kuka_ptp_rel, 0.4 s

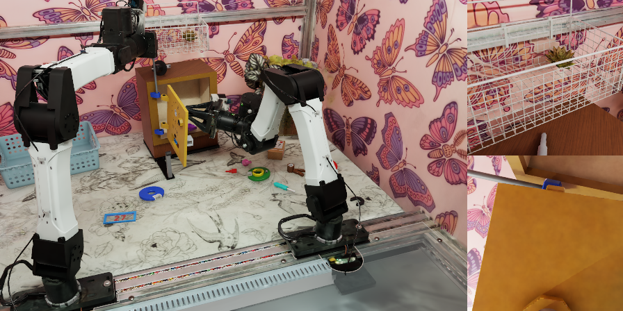R joints 16 117 47 85 -46 92, 413 -61 209, 45 87 19, 23 10 -97, 22. L joints -30 104 100 -2 0 0, 495 20 404, 86 -50 -10, -50 -87 0, 13. Camera -685 148 715, 82 -26 -51, -30 -95 0

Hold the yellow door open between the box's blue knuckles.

R: PTP_REL {A1 0.06, A2 0.61, A3 -0.10, A4 0.45, A5 0.04, A6 0.14}
R: GRIP(0.0)
L: GRIP(6.3)
